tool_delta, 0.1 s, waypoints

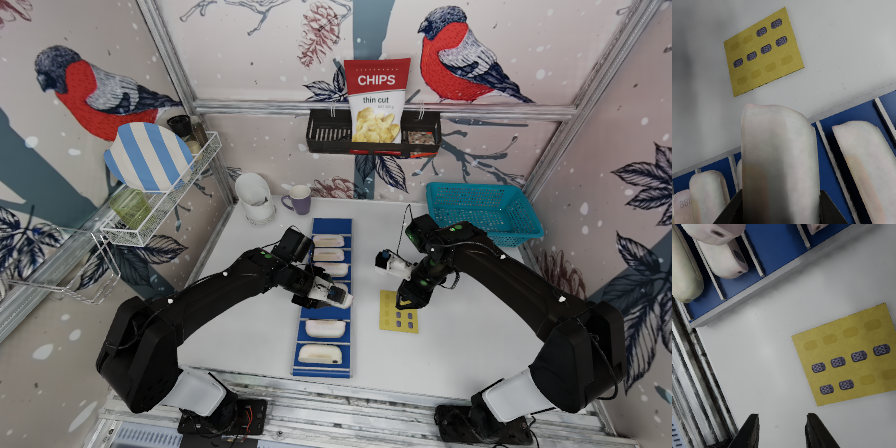R 148 645 328, -37 92 -8, 47 26 84, 26. L -36 669 357, 62 78 6, -36 35 -86, 38. Camera 802, -2 73 68, 100 3 0

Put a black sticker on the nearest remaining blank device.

R466554524472495574499 L466511510481477446487
